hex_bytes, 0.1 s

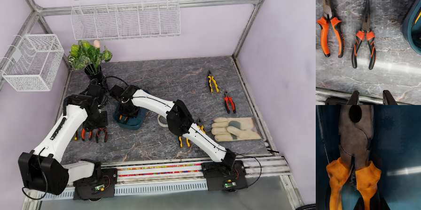R -176 879 482, -18 98 9, 96 20 -21, 16. L -285 758 364, -10 99 12, 98 8 20, 25. Camera 898, -1 85 53, 100 1 0

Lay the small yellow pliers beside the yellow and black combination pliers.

7FF81E8007F2813804FFF800800800800800800B98
